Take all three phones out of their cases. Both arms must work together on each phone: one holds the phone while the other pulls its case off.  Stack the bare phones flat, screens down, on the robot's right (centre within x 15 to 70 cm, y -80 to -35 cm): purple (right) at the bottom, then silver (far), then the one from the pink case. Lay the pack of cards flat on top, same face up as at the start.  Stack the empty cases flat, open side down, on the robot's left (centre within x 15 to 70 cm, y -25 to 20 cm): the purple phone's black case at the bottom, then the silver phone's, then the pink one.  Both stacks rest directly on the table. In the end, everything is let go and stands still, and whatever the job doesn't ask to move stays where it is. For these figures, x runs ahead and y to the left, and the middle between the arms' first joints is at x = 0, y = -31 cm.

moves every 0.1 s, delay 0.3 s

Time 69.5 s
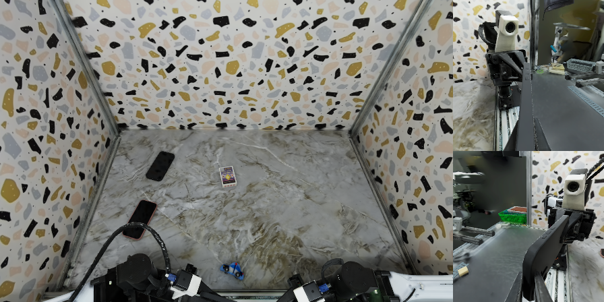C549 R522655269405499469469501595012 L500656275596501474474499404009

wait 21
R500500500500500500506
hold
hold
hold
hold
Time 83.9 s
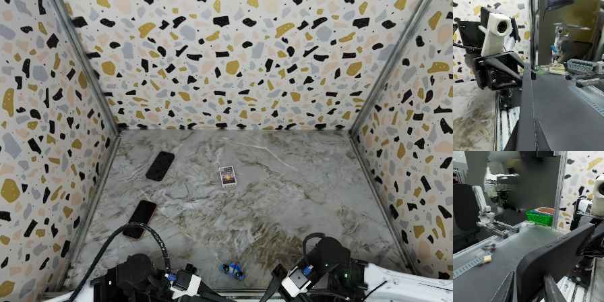C549 R520655269420499439439501580029 L499656275597501474474499403009

hold
hold
hold
hold
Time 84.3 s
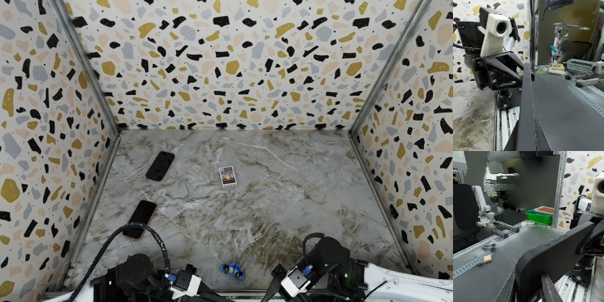C549 R519655269420499440440501580025 L499656275596501474474499404009

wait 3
R501500500500500500495
R501500499500500500495
R501500499500500500495
R500501500500500500508
R500501500
hold
hold
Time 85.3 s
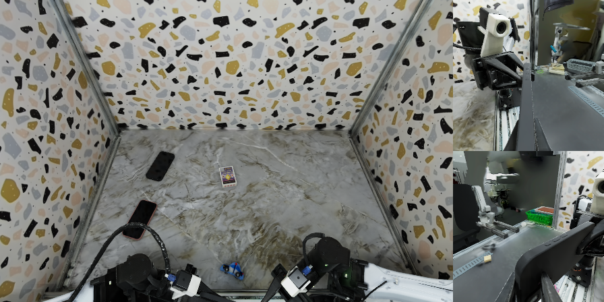C549 R520655269420499440440501580025 L499656275596500474474499404009

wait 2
R501501499500499500500 L499500498500501500492
R502501498 L499500495500503500492
R503501497500497500500 L499500496
R503501496500497500500 L499500496
R503501496500497500500 L499500496
R503501496500497500500 L499500497
R503501496500497500500 L499500497
R503501496500497500500 L499500497
R503501496500497500500 L499500496
R503501497 L499500497
R503501497 L499500497
R503501497 L499500497
R503501496500497499500 L499500497
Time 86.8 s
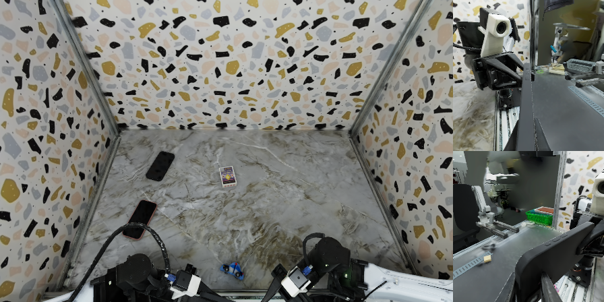C549 R520655269420499440440501580025 L499656275596500474474499404009

R502501497 L499500498
R498500502
R496500505500504499500
R495500505500504499500 L501500502
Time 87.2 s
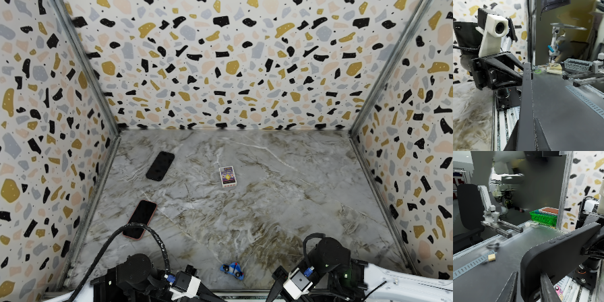C549 R521655267424499436436500576023 L499656274596500471471499404009

R495500505500504499500 L501501502
R496500505500504500500 L501501502
R496499504500503500500 L501501502
R497498503 L501501502
